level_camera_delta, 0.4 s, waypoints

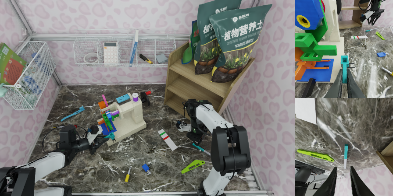R 252 803 382, 20 96 -17, 61 1 79, 31. L -215 781 390, 81 38 46, 50 0 -87, 8. Camera 879, -1 77 64, 100 1 0

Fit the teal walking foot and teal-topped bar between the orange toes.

R481515525493499489499 L500500500500500500492
